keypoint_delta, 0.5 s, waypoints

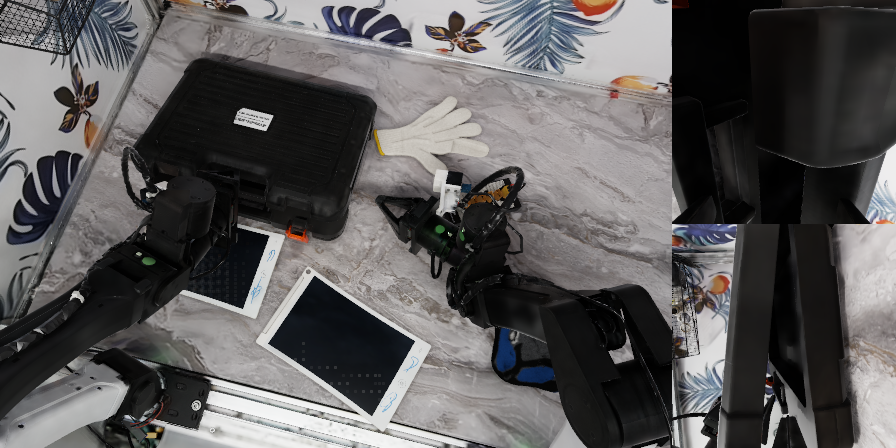R 79 676 277, -75 22 62, 16 98 -15, 0. L -176 661 290, 19 62 76, 16 -79 60, 68. Camera 752, 0 94 33, 100 0 0

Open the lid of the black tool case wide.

R430502518505507503505507502 L493515499489523495484516474
